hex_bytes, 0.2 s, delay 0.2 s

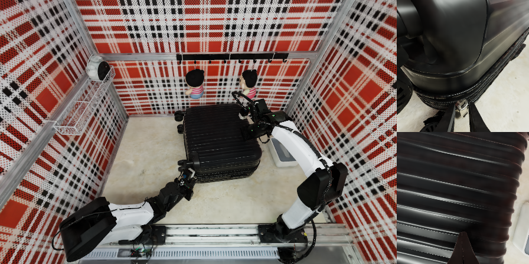R 223 646 510, -17 89 42, 94 1 35, 0. L -28 771 340, 59 34 73, 78 0 -63, 16. Camera 878, -1 77 64, 100 1 0

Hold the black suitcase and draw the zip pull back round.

800800800800800800FFF8357D58038CD83F7BBFFF
